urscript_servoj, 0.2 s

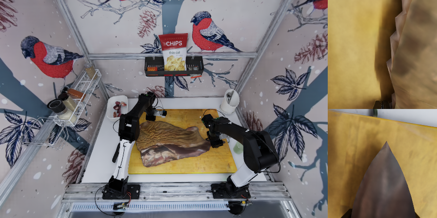R joints 17 96 61 -58 18 99, 269 -272 54, 2 -30 -96, -99 -15 2, 51. L joints -15 143 130 -74 9 76, 467 146 41, 0 -16 -99, -100 3 -1, 0. Camera -126 62 876, 65 0 -76, -1 -100 -1
servoj([0.2955, 1.6711, 1.0565, -1.0154, 0.3094, 1.7315]) # right
rq_move(101) # right
servoj([-0.2547, 2.4891, 2.2631, -1.2853, 0.1645, 1.3346]) # left
rq_move(255) # left

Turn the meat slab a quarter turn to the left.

servoj([0.2578, 1.7340, 1.1405, -0.9013, 0.4000, 1.5512]) # right
rq_move(159) # right
servoj([-0.2305, 2.5270, 2.3033, -1.3955, 0.2400, 1.2739]) # left
